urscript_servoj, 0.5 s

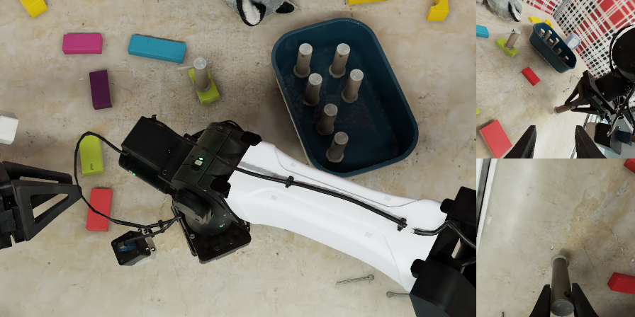R joints 60 114 91 -63 -4 -56, 192 45 82, -2 10 -99, 91 42 2, 20. L joints 18 65 35 -46 70 33, 225 208 167, 36 -87 -33, -59 -49 65, 37. Camera -2 0 853, 36 0 -93, 0 -100 0
servoj([1.0462, 1.9975, 1.5925, -1.0931, -0.0636, -0.9726]) # right
rq_move(199) # right
servoj([0.3082, 1.1385, 0.6151, -0.8067, 1.2289, 0.5679]) # left
rq_move(149) # left

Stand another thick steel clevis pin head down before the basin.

servoj([1.0503, 2.0156, 1.5313, -1.0211, -0.0951, -0.9832]) # right
rq_move(255) # right
servoj([0.3101, 1.1322, 0.6151, -0.8117, 1.2309, 0.5682]) # left
rq_move(148) # left
